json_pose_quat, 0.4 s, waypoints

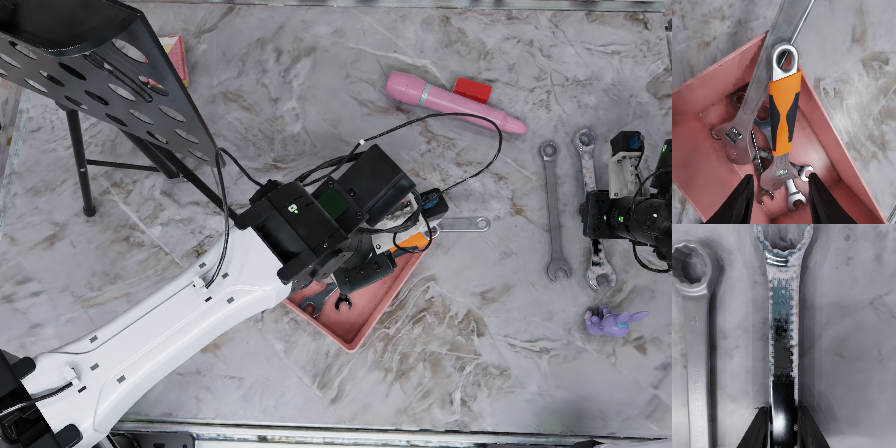R 380 -387 15, 39 2 -92, 1 -100 -1, 20. L 283 -35 126, 12 -32 -94, -91 -41 2, 42. Camera 149 0 755, 26 2 -97, 3 -100 -1
{"right": {"position": [0.380, -0.387, 0.015], "rotation": [0.008, -0.980, -0.003, -0.196], "gripper": 0.020}, "left": {"position": [0.283, -0.035, 0.126], "rotation": [0.102, 0.829, -0.531, 0.140], "gripper": 0.042}}

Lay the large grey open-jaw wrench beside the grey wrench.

{"right": {"position": [0.387, -0.390, 0.018], "rotation": [0.003, -0.978, -0.002, -0.210], "gripper": 0.000}, "left": {"gripper": 0.041}}
